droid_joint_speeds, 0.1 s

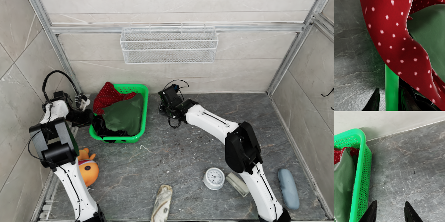R joints 41 136 119 -29 14 42, 509 67 142, 68 24 -69, -2 -94 -34, 40. L joints 24 127 104 -55 31 18, 472 424 89, 37 -39 -84, -2 -91 41, 29. Camera -118 61 860, 65 0 -76, -1 -100 -1

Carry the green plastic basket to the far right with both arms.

[0.00, 0.00, 0.00, 0.00, 0.00, 0.00, 0.58, 0.00, -0.01, -0.01, 0.02, 0.00, -0.02, 0.68]
